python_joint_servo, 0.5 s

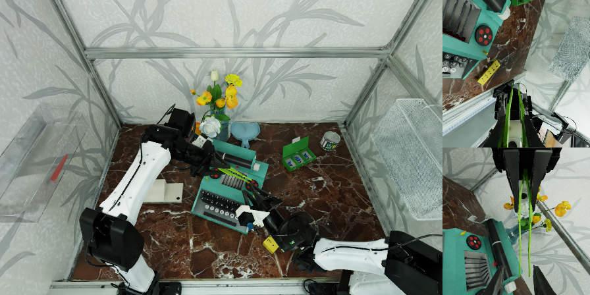R joints 59 81 24 64 25 -55, 255 -9 225, 82 56 10, 27 -54 80, 33. L joints -17 97 98 -68 52 -43, 304 69 274, -3 -82 -57, 26 -56 79, 20. Camera -79 74 873, 61 0 -79, 0 -100 0
right.servo_j([1.038, 1.422, 0.415, 1.117, 0.445, -0.967])
right.gripper.move(0.033)
left.servo_j([-0.293, 1.696, 1.704, -1.195, 0.899, -0.750])
left.gripper.move(0.020)

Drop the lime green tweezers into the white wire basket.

right.servo_j([1.030, 1.430, 0.442, 1.133, 0.428, -0.981])
right.gripper.move(0.034)
